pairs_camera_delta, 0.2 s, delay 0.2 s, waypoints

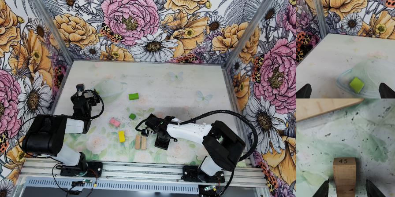R 77 239 883, -1 52 86, 29 -82 50, 53. L -354 -34 926, -23 -68 69, 97 -17 16, 93. Camera 897, 1 -52 -85

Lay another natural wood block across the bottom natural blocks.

R: position x=+0 y=+1 z=+0 rotation rx=+0.1 ry=-0.3 rz=-0.1 grip=-4 | L: position x=+0 y=+0 z=+0
